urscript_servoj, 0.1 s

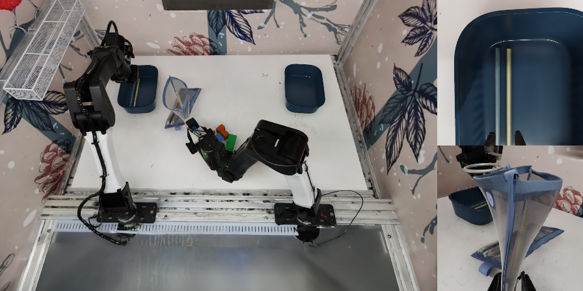R joints 65 116 43 65 32 -5, 290 92 122, 84 53 -11, 54 -83 14, 15. L joints 6 128 112 -49 -3 5, 536 366 102, 41 10 -91, 5 -99 -9, 15. Camera -198 -36 882, 47 3 -88, 1 -100 -2
servoj([1.1361, 2.0181, 0.7591, 1.1413, 0.5516, -0.0857]) # right
rq_move(214) # right
servoj([0.0969, 2.2350, 1.9546, -0.8471, -0.0493, 0.0824]) # left
rq_move(213) # left

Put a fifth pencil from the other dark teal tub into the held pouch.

rq_move(255) # right
servoj([0.0984, 2.2540, 1.9656, -0.8332, -0.0473, 0.0815]) # left
rq_move(210) # left
